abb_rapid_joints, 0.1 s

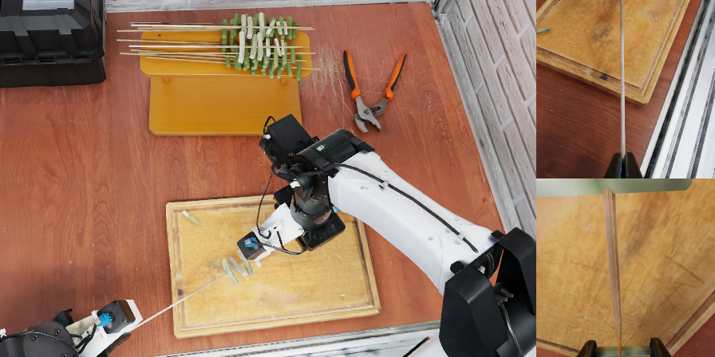R joints 33 97 70 -66 1 -88, 246 -152 90, -3 -3 -100, 87 49 -4, 34. L joints -67 25 20 -40 -5 -5, 89 124 105, 35 -61 -71, -87 -49 0, 1. Camera -4 -5 872, 40 -11 -91, -5 -99 10
T_ROB_R: MoveAbsJ [32.9,96.5,70.4,-65.8,0.8,-87.6], vmax, fine, tool0;
T_ROB_R: g_MoveTo 34.4;
T_ROB_L: MoveAbsJ [-67.2,25.2,20.3,-40.3,-4.9,-4.9], vmax, fine, tool0;
T_ROB_L: g_MoveTo 0.9;

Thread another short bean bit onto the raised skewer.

T_ROB_R: MoveAbsJ [34.0,93.9,71.0,-67.0,0.4,-86.7], vmax, fine, tool0;
T_ROB_R: g_MoveTo 31.1;
T_ROB_L: MoveAbsJ [-67.0,25.1,20.0,-39.9,-4.8,-4.6], vmax, fine, tool0;
T_ROB_L: g_MoveTo 0.0;
